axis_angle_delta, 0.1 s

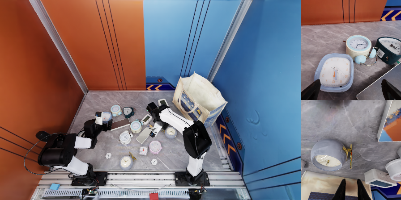R 317 -149 107, 25 -23 -94, 65 76 -2, 20. L 373 284 82, 91 -15 -40, -16 -99 2, 94. Camera -120 -59 901, 65 0 -76, 0 -100 0

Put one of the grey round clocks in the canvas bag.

right position: 0.9 -0.7 -2.4; rotation: 0.48 -0.53 -0.70 1.2; gripper: 1.9
